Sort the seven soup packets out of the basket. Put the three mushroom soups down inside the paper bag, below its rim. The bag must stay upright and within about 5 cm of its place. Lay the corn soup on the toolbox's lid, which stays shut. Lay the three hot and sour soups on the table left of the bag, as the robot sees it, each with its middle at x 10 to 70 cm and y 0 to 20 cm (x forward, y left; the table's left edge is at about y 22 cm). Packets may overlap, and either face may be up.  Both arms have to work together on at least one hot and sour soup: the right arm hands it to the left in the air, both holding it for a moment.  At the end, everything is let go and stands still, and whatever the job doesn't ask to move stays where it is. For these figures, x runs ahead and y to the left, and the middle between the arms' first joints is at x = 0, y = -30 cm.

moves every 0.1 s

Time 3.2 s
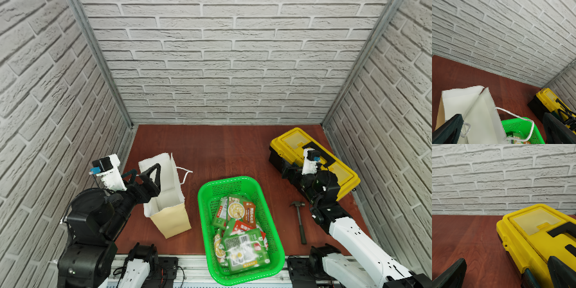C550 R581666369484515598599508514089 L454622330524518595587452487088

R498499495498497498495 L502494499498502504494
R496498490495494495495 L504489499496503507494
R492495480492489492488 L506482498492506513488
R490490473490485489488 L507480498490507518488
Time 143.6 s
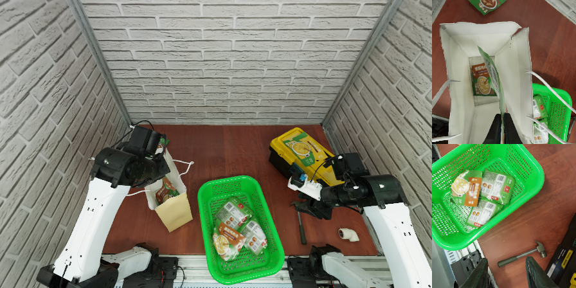C550 R571660320450584522543501591040 L457647341503589546588476540002

L494541499482505512500
L494538498483505511500
L494534499486505509500
L494533499487504509500
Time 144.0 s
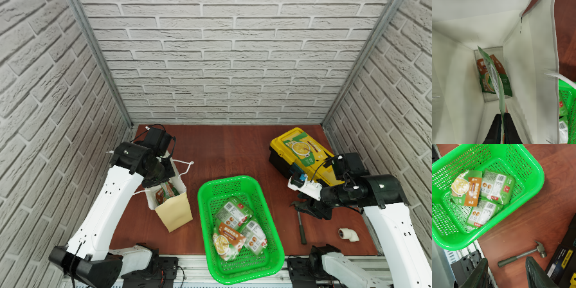C550 R571660320450584522543501591040 L457658342498594533592489537002

L494532499488504508500
L494529498489504507500
L494521498491502505500
L494517497492501505500
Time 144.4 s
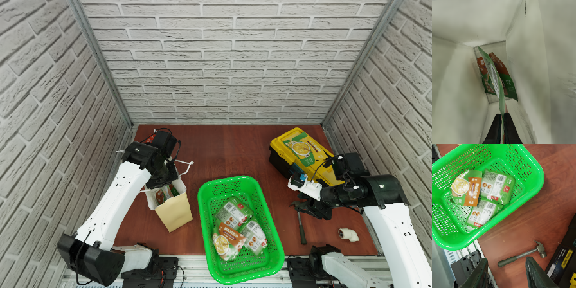C550 R571660320450584522543501591040 L458665343496596526594495533002

L494516496492501504500
L494518494492501504500
L493516493492500504500
L493513494492499503500
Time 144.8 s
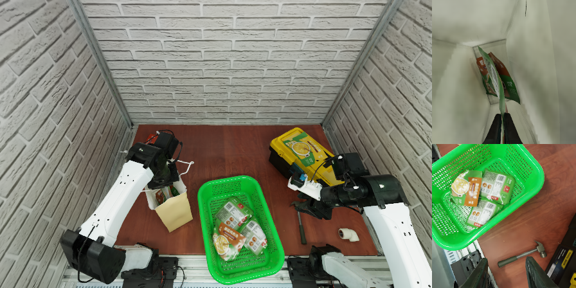C550 R571660320450584522543501591040 L458669344495597524595498530002

L494512495493499503500
L494514495493499503500
L495515495493499502500
L495513495493499502500
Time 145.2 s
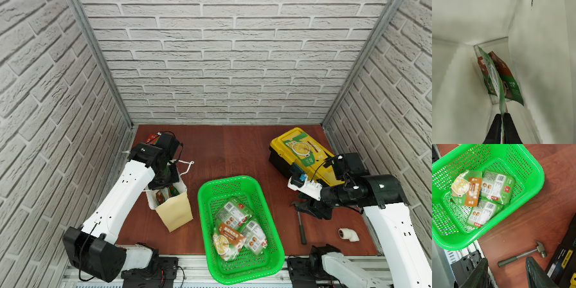C550 R571660320450584522543501591040 L457671343493598521596500529002

L496510496494499501500
L496508497495498501500
L497507496495498501500
L497506496495498501500
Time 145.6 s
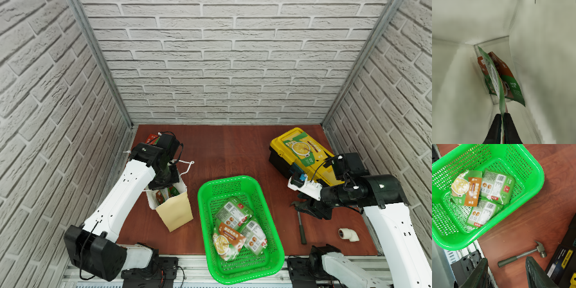C550 R571660320450584522543501591040 L457672344493598520596501529002

L497506496496498501500
L497505496496498501500
L497503495497499501500
L498502496
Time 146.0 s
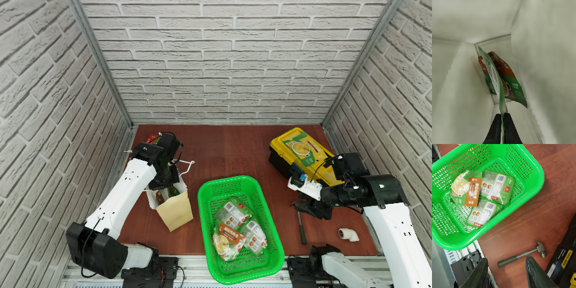C550 R571660320450584522543501591040 L457674344493598518596502530002

L498501496
L498501496
L498501496
L498500496
L498500497
L499500498
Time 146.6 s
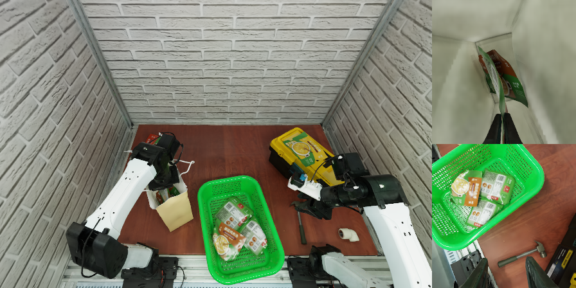C550 R571660320450584522543501591040 L457674343493598517595502530002

hold
hold
hold
hold
hold
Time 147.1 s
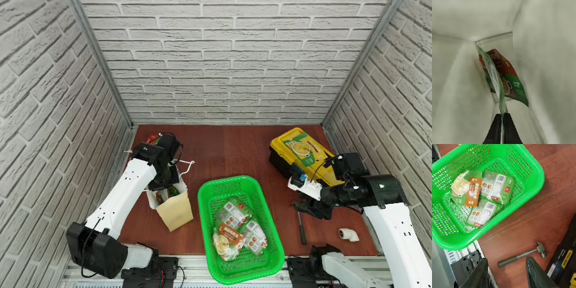C550 R571660320450584522543501591040 L457674343492598517595502530002

L499499500500500500522
L499499500500500500522
L500498500500500500515
L500497501
